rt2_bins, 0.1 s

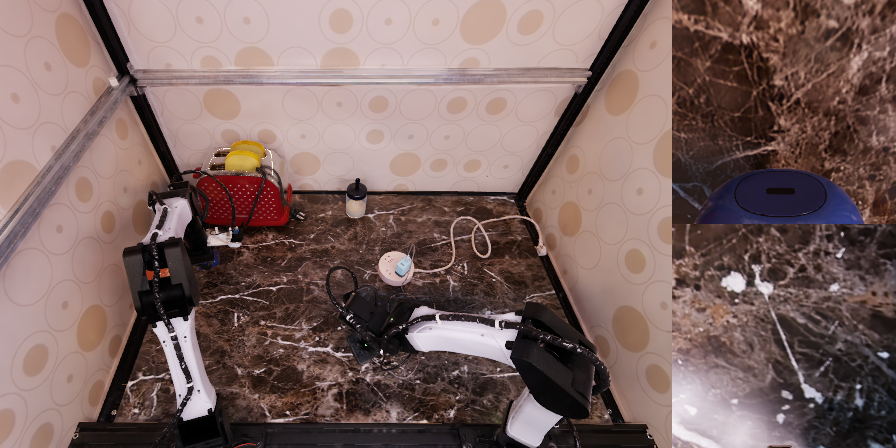R 206 -6 41, 27 20 -94, 49 -87 -4, 9. L 443 418 58, 8 0 -100, -97 -24 -8, 55. Camera -124 62 885, 64 0 -77, 0 -100 1

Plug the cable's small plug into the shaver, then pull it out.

0 128 128 125 127 128 128 255 128 129 125 128 128 128 216
